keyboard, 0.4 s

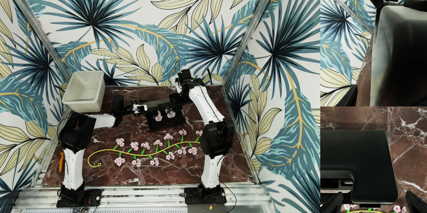R 120 696 553, -10 93 36, 97 1 25, 94. L -72 758 575, 89 19 42, 19 69 -70, 49. Camera 880, 1 80 60, 100 -1 0

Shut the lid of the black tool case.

R> r1
